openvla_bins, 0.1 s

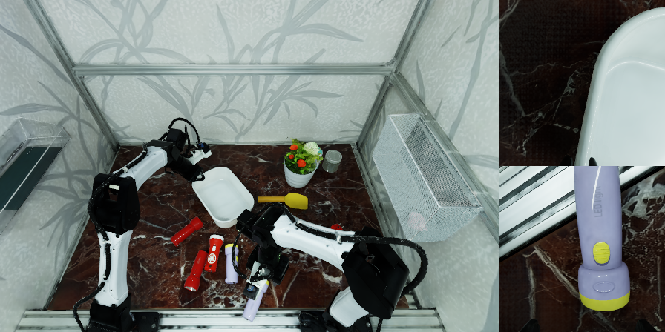R 50 329 759, -3 82 58, -87 -31 39, 59. L -190 44 1007, 45 40 80, 71 39 -59, 9. Camera 880, -1 -64 -77

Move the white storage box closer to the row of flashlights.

127 129 128 127 125 129 166 128 132 133 129 128 128 0
